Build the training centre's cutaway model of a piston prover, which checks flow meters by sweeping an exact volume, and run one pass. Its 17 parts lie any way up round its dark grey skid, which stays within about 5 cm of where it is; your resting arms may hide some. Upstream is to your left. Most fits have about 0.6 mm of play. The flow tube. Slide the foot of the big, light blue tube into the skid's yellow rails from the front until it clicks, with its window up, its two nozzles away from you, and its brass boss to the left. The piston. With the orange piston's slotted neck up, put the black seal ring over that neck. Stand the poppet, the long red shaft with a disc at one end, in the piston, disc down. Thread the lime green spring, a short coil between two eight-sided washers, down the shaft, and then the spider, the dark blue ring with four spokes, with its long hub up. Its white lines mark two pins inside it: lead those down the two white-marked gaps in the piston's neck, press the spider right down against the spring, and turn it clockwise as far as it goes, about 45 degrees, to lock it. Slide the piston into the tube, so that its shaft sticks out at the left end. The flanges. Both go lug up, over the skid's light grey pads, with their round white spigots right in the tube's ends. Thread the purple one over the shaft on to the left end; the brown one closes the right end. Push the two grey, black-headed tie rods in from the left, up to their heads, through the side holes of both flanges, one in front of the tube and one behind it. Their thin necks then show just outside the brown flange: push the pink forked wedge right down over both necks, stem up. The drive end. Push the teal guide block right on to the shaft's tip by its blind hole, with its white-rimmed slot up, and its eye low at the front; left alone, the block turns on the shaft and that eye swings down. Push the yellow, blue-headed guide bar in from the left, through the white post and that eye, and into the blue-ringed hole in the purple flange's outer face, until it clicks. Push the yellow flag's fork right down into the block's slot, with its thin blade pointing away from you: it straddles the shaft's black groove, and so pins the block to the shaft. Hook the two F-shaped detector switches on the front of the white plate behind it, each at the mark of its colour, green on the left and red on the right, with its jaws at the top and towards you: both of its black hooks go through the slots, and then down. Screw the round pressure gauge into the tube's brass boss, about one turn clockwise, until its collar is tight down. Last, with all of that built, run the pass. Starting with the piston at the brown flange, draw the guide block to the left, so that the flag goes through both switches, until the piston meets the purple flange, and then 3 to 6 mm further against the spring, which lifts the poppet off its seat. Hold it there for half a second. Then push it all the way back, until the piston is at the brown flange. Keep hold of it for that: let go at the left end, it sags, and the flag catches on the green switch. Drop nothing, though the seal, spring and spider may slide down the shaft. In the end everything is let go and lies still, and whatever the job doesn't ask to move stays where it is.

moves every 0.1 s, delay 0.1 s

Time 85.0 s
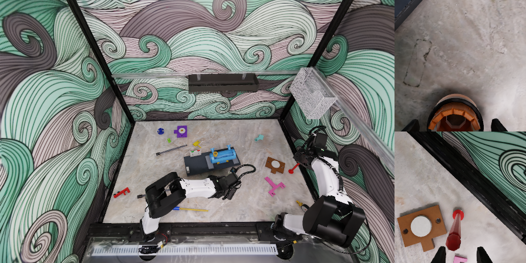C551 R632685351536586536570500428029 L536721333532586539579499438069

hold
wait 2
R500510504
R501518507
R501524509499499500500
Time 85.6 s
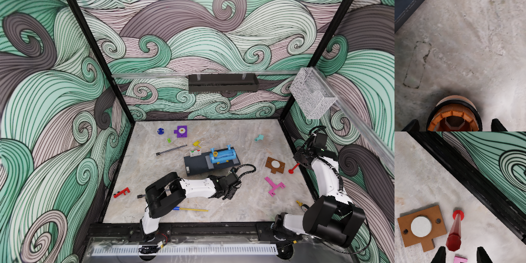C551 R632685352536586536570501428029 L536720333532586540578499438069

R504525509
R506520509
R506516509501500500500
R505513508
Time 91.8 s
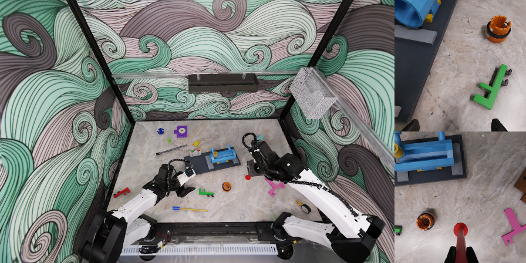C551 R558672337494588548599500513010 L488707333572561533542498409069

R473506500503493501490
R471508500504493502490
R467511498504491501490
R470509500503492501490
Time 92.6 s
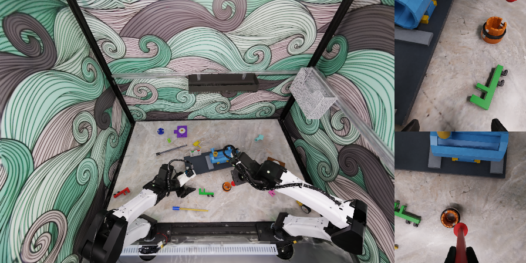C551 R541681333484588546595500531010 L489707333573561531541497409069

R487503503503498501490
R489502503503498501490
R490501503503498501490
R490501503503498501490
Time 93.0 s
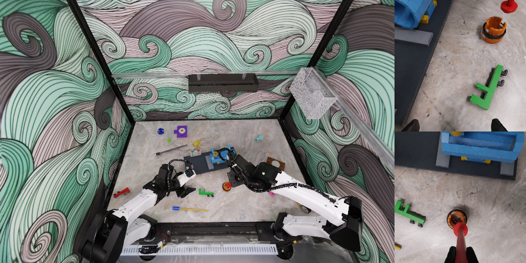C551 R538683333483588545594501535010 L489707333573561531541497409069

R491501502503498501490
R492500503503498501490
R494499503
R495497504
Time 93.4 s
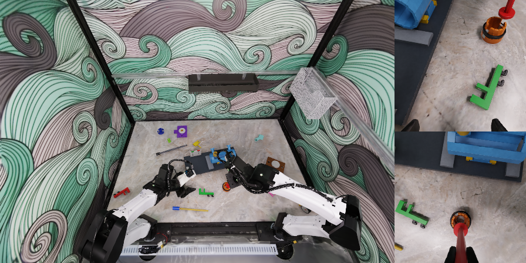C551 R536685332481587545593501536010 L489707333573561531541497409069

R496497503
R497497503
R498496503
R498497503
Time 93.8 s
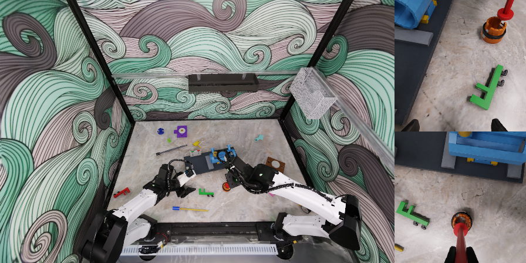C551 R535685333481587546593502537010 L489707333573561531541497409069

R498497503
R499497502
R499497502
R499497501
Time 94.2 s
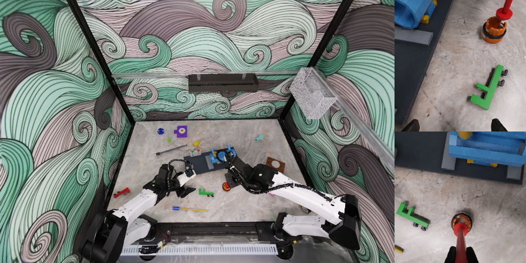C551 R535685333481586546593501537010 L489707333573561531541497409069

R499497501
R499497501
R499497501
R499498501
R499498500
R499498500
R499498500
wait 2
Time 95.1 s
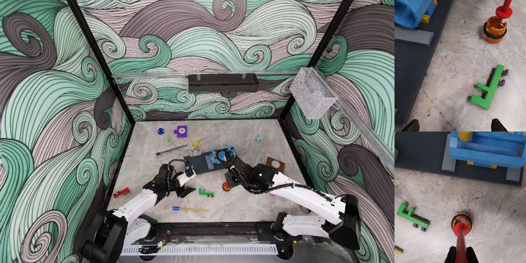C551 R535684333481586547593501537010 L489707333573561531541498409069

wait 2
R502503501
R503505501501500501490
R505508502502500501490
R506511501503500501490
R506509500
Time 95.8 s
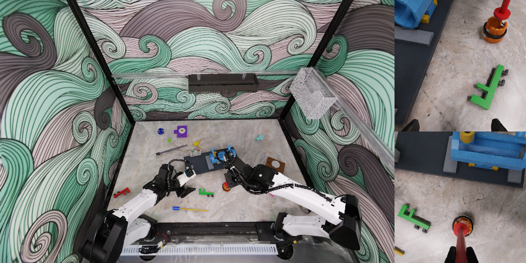C551 R534685333479585548593501538010 L489707333573561531541498409069

R505505501
R503502501
R504503500
R505504499
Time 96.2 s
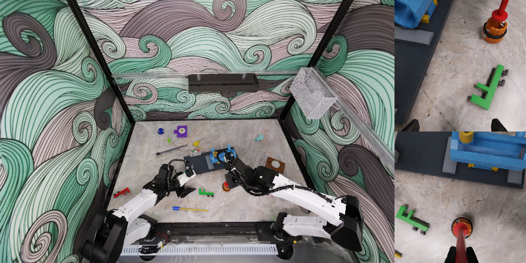C551 R535685334479584549593501538010 L489707333573561531541498409069

R505504499
R504503499
R503502500
R502501501
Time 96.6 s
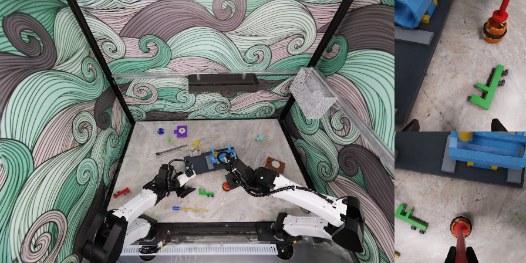C551 R535686333479584549592501538010 L489707333573561531541498409069

hold
hold
hold
hold
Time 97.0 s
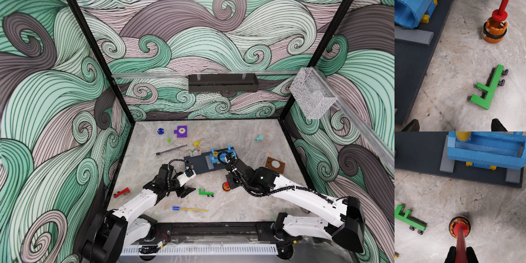C551 R536686334479584550593501538010 L489707333573561531541497409069

R499505499
R498509497
R498508497
R497508498
R497507500
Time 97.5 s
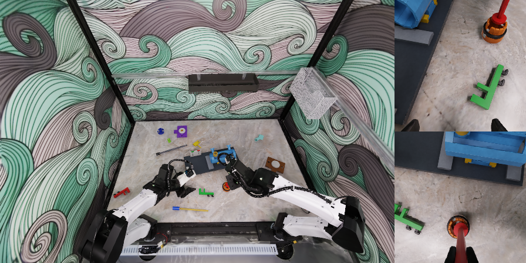C551 R536689333480585549593500538010 L489707333573561531541497409069

R497508499
R497509499
R497512498
R498515496
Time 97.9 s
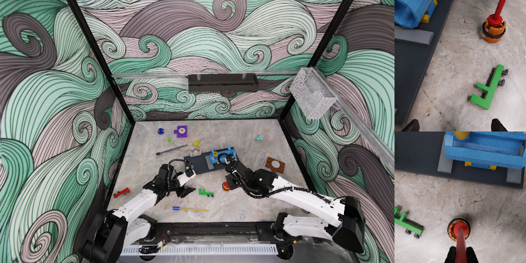C551 R536689334479583552593500537010 L489707333573561531541497409069

R498515495
R499515494496499499490
R500515493495499498490
R500515492495499498490
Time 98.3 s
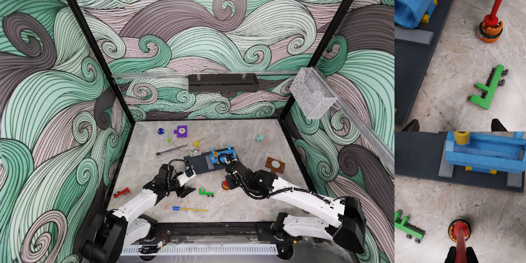C551 R535689335478581554593501537010 L489707333573561531541497409069

R501515492495499498490
R501515492495499498490
R501514492494499498490
R501514492494499497490
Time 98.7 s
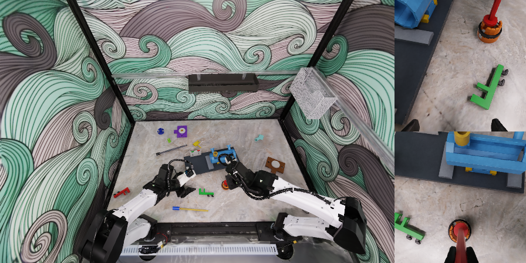C551 R535689335477581554593502537010 L489707333573561531541497409069

R501515492494499497490
R501509495494499497490
R502504498494499497490
R502499499495499497490
R500494499495497498490
R500490498496497498490
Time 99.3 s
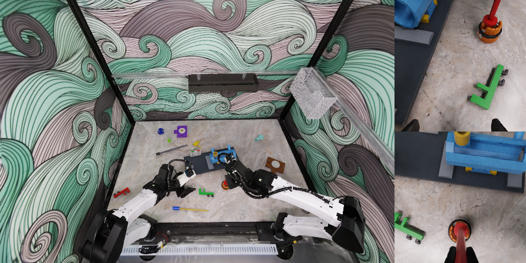C551 R535689336478582553593501537010 L489707333573561531541497409069

R499486498496497498490
R498486499498497499490
R497486501
R498489502
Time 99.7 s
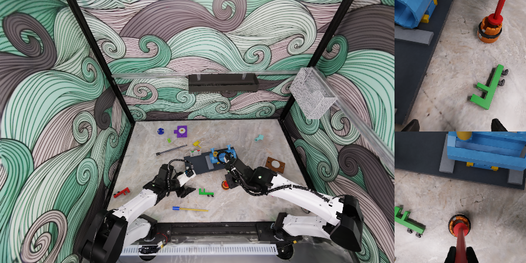C551 R535689335479585549592501539010 L489707333573561531541497409069

R497489502
R497488503
R497488503
R497490503
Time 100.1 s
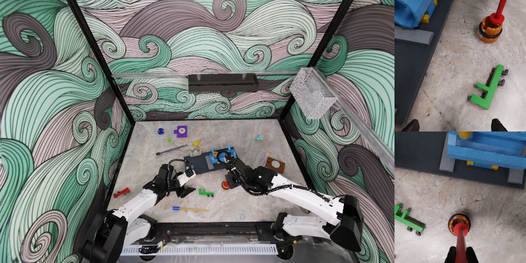C551 R535688335479585548592500539010 L489707333573561531541497409069

R498493502
R499497500
hold
hold
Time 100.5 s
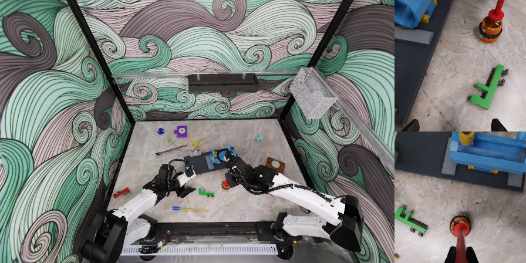C551 R535686335478584549592501540010 L489707333573561531541497409069

hold
R500502501
R500505502501499501490
R500505502
R500508501
R500511500500498500490
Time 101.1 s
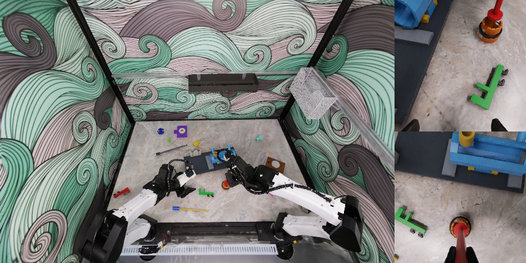C551 R535686336477584549592501540010 L489707333573561531541497409069

R500514499500497500490
R499514499500496501490
R499511499501497501490
R499507499
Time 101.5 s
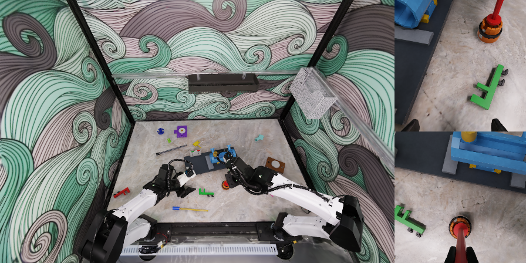C551 R535690335477585548590501543010 L489707333573561531541497409069

R499503500
R499503500
R500504499
R500505499
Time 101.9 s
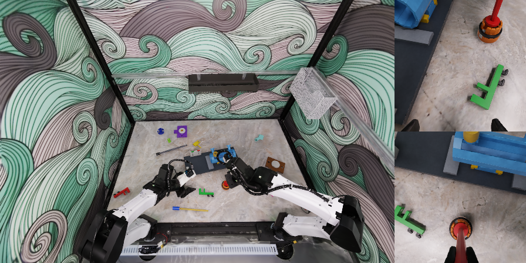C551 R535689336476584549590501543010 L489707333573561531541497409069

R500504499
hold
hold
hold
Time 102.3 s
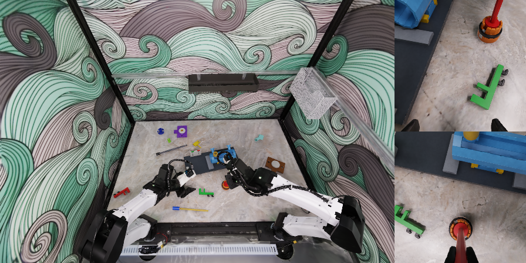C551 R535690336475584549590502543010 L489707333573561531541497409069

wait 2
R500503500
R500506500
R500508500
R500508500
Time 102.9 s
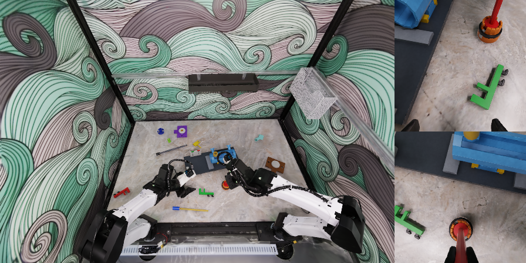C551 R535692335475584549590502543010 L489707333573561531541497409069

R500505500
R499502501
hold
hold
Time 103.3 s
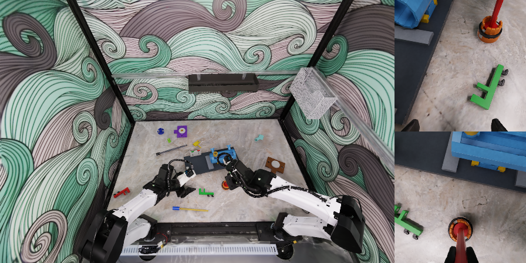C551 R535693335475584549590502543010 L489707333573561531541497409069

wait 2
R500504500
R500507501
R500510501
R500511501
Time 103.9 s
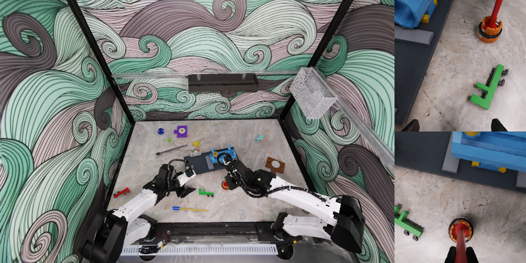C551 R535694336475583549590502543010 L489707333573561531541497409069

R499511501
R499512501
R499509501
R499506501
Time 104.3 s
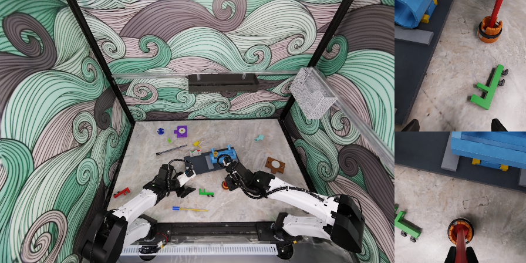C551 R535696335475583549590502544010 L489707333573561531541497409069

R499503501
R499504500
R499504500
R500503500
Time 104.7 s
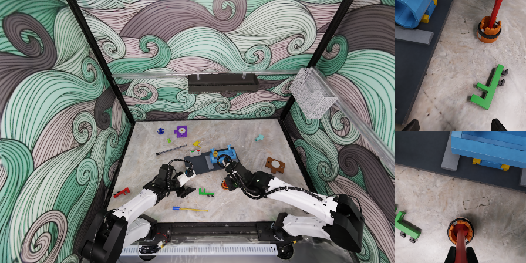C551 R535697336474583549590502544010 L489707333573561531541497409069

R501502500
R501502500
R500502499
R500502499
R501502499
R501502500
R501502500
R501502499
R501502499
R501502499
R501502499
R501502499
R501502499
R501502499
R501502499
R501502499
R501502499499500499524
R501502499499500499524
R501501499499500499519
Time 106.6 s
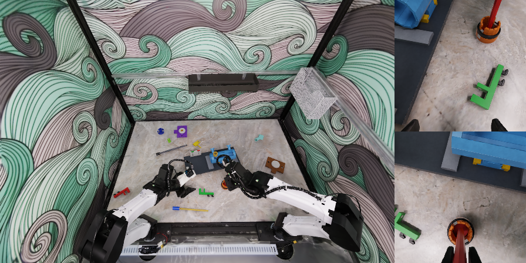C551 R535698336475584549590501544023 L489707333573561531541497409069

R500495500
R499493501
R498492502
R498493502
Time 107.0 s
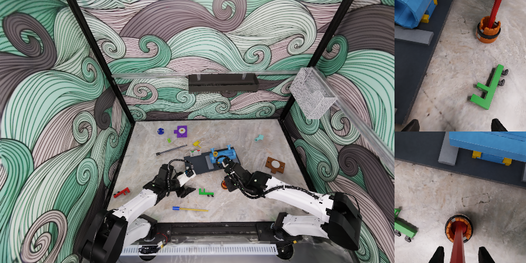C551 R535699335477585547590500544033 L489707333573561531541497409069

R498493502
R498493502
R498494502
R498496502
R498497501
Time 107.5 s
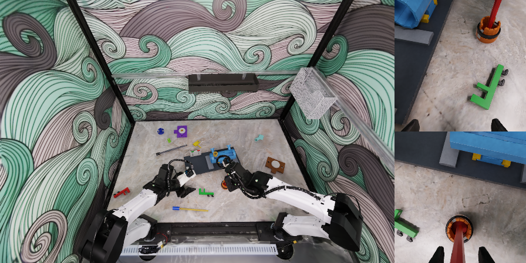C551 R535698335476584548590501544033 L489707333573561531541497409069

R499498501
hold
hold
hold
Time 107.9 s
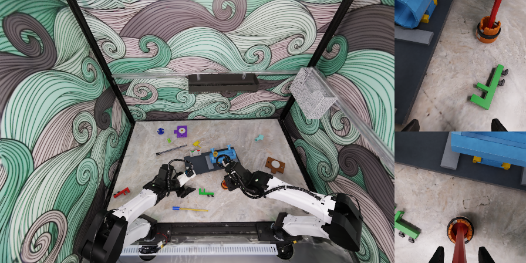C551 R535698336475584548590501544033 L489707333573561531541497409069

hold
R502493494 L494493512499493501495
R504484489500499500500 L488486524497486502495
R504483489 L488484526497486502492
R506480487 L484483533496482502492
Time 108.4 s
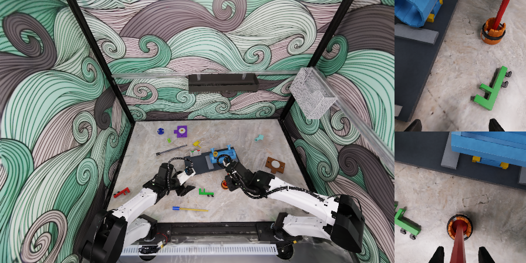C551 R535695335474584549590502544033 L488705336571562534546496411064

R509481484 L480488534494479503492
R509487487 L483494527494482503492
R508489484502496497537 L481493530494481503492
R508493480505492495537 L479492533494479503492
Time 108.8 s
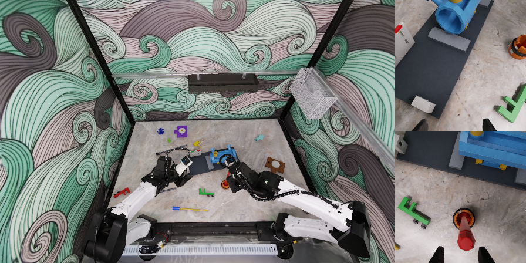C551 R536687331472583548589503546042 L484701345563564543560494420051

R507497483504492495518 L482493529495482502492
R508500482507489494500 L481492532496480502494
R509505480509486492500 L478494534494478503500
R508508484507489492500 L481495529495482503500
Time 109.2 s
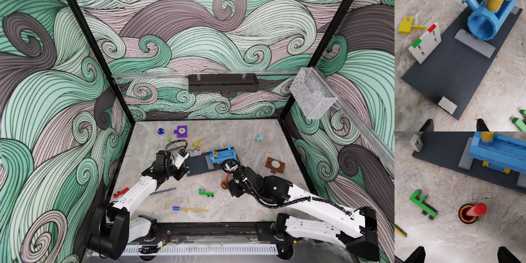C551 R536683325466580550583501555069 L479699354554568550573491432042

R508506483509487492500 L479495532496480503500
R508506483511485492500 L477496534495478503500
R508508487509488492500 L481498528496481502500
R508506486511487493500 L479497532496479503500
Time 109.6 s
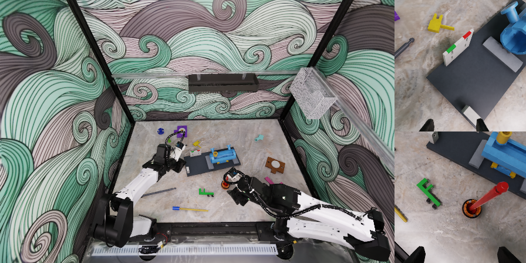C551 R537682317460577550573494568069 L475698363543571555584490447041

R508506486512486493500 L477499534495477503500
R510509481514482492500 L473499543495474503500
R510506481516481493500 L470501545495472504500
R510507483516481493500 L469505543494471504500
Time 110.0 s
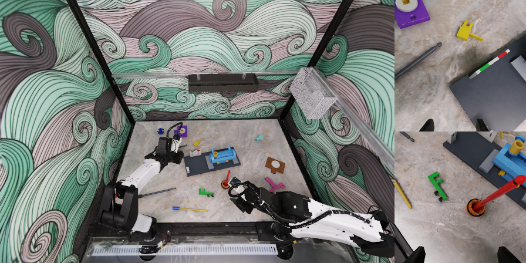C551 R538681311452572551560484578069 L470697374531575559593489465041

R510509485517482493500 L469506542494471504500
R508509492513488493500 L475505528495478503500
R508511493513488493500 L474507527495478503500
R508511492514487494500 L473509529494476504500
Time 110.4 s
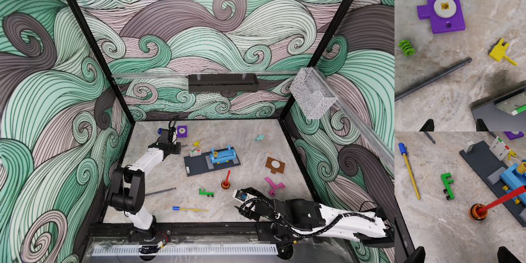C551 R540680305442565550544473586069 L464699386516579559599490487041

R507511493512489495500 L478507526496480503500
R504509498508494495500 L475511527495479504500
R502509504505499495500 L473513526494477504500
R502509504504501496500 L476510525496481504500
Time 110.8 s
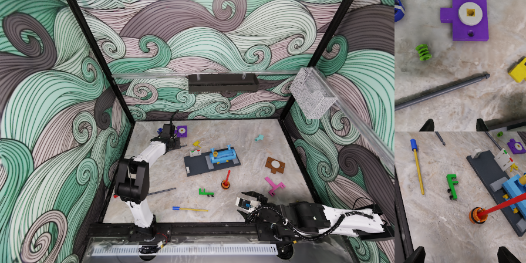C551 R541681302437561548533465588069 L460701395504582557599491505041

R502509504503501496500 L474513524495480504500
R502509504503502497500 L474515519494480504500
R501507503502501498500 L475513523495480504500
R500504502 L477515518495482505500
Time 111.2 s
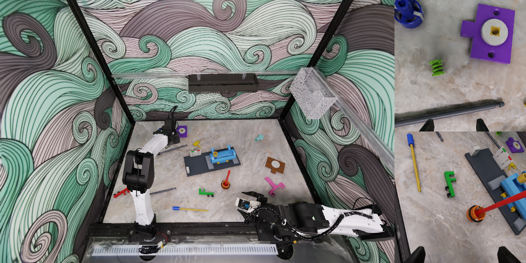C551 R542683303439562550533462587069 L455705404494584554597493522041

L479515512495484505500
R498499500 L480513509496487504500
R498498500 L482511507496489504500
R498499500 L482509505497490504500
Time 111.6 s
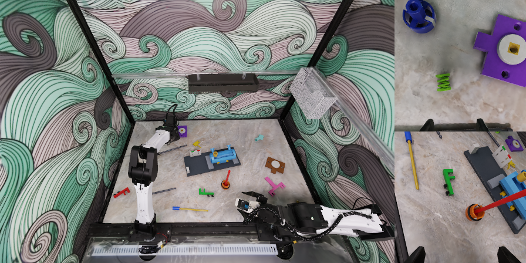C551 R542683303440562551532461586069 L452708410487586550594495534041

L484509505497491504500
L485509505497491504500
L485509505497492504500
L485509504497492504500
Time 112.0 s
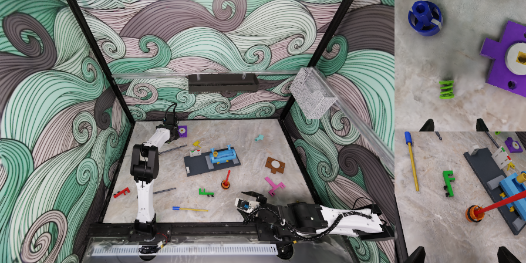C551 R542683303439561551533461586069 L451709412483586548592496539041

L486508501497493504500
L487506500498495504500
L488505499498496504500
L488505499498496504500
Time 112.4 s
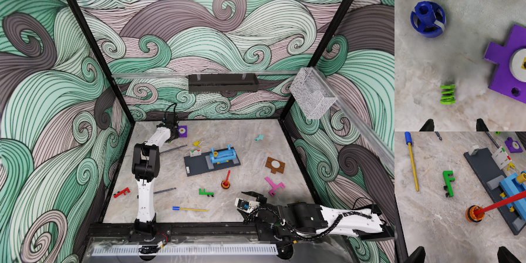C551 R542683303439561551533461586069 L450710413482587547591496542041

L488505499498496504500
L488505499499496503500
L490504499499497503500
L494503499
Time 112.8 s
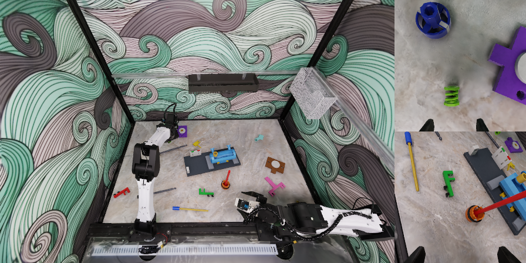C551 R542683303439561551533461586069 L448711413479586546590498544041

L497503499
L500502499
hold
hold
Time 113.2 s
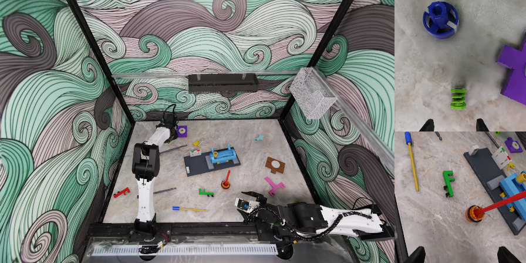C551 R542683303439561551533461586069 L447712413477587545589500546041

hold
L502499500
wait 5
L499509505500502500500
L497517509
L497522512
L496524513500503499500
L495519513501503499500
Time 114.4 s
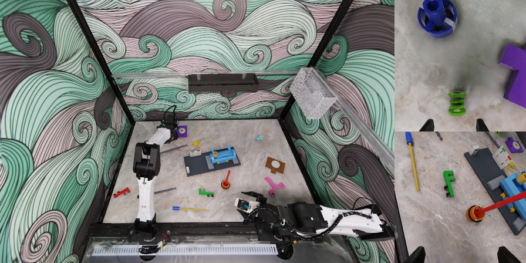C551 R542683303439561550532461586069 L446716414477587543589501545041

L496511515503503499500
L497507514503503499500
L499507513502503498500
L499508512502502498500
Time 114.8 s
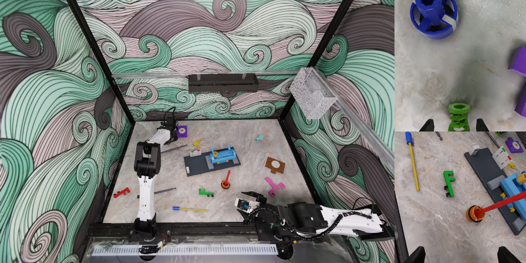C551 R542683303439561550532461586069 L445721416477587544590502545041

L498508512502502498500
L498509511
L498507510
L499505509
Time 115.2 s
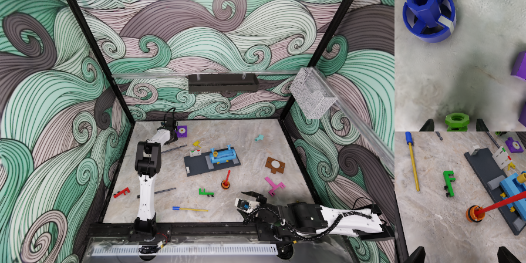C551 R542683303439561550532461586069 L444723417477587544590501544041

L500502508
L500501507
L500501507
L500501506
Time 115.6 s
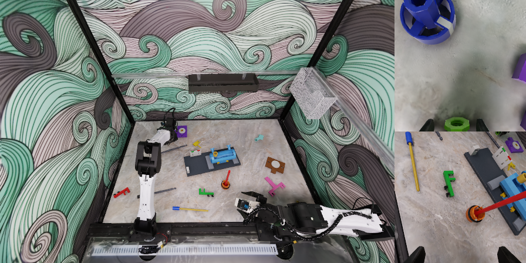C551 R542683303439561550532461586069 L444724418477587544590501544041

L500501505
L500501503
L500500502
hold
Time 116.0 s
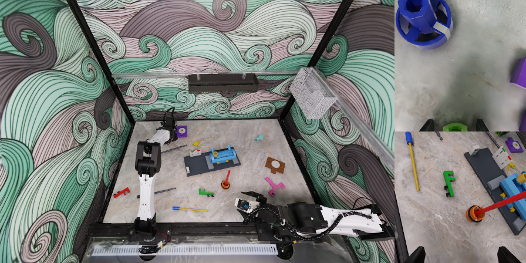C551 R542683303439561550532461586069 L444724419479587545590500543041

hold
hold
L500500500500500500495
L500500500500500500495
L500500500500500500492
